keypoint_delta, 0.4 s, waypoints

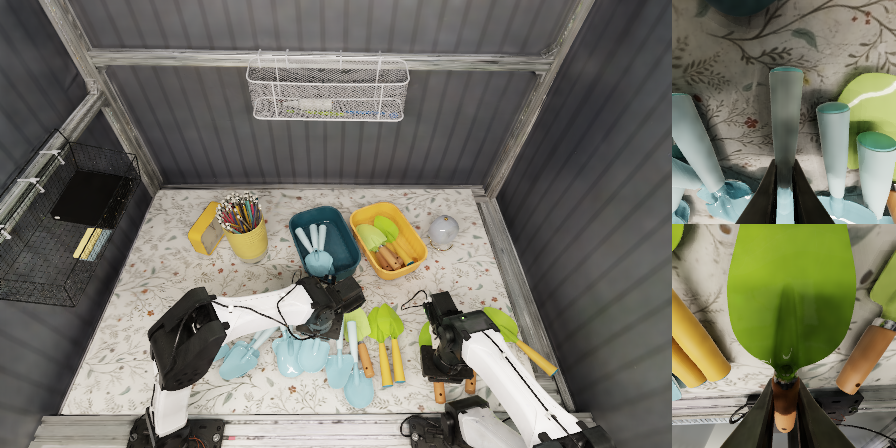R 236 844 223, 1 100 -5, 100 -1 -6, 23. L -38 864 342, -3 98 21, 98 7 -20, 17. Camera 893, 0 79 62, 100 0 0

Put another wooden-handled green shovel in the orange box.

R499451504519499508475500511 L505431503500496512532501505
